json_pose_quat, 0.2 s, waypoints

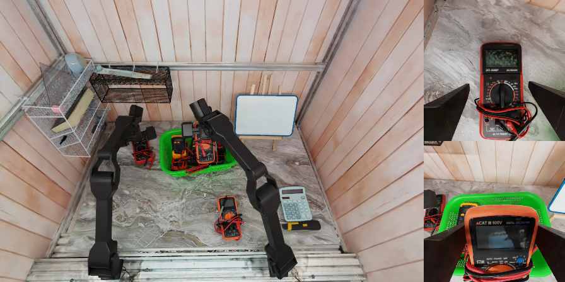R 476 -32 251, 65 16 -74, 14 -99 -8, 76. L 554 310 79, 35 21 -91, 37 -92 -7, 86. Camera -116 -59 907, 63 -1 -78, -1 -100 0
{"right": {"position": [0.476, -0.032, 0.251], "rotation": [0.064, -0.932, -0.054, -0.352], "gripper": 0.076}, "left": {"position": [0.554, 0.310, 0.079], "rotation": [0.073, -0.961, -0.180, -0.195], "gripper": 0.086}}

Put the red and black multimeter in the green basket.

{"right": {"position": [0.480, -0.031, 0.248], "rotation": [0.069, -0.932, -0.053, -0.352], "gripper": 0.036}, "left": {"position": [0.555, 0.314, 0.076], "rotation": [0.073, -0.962, -0.179, -0.193]}}
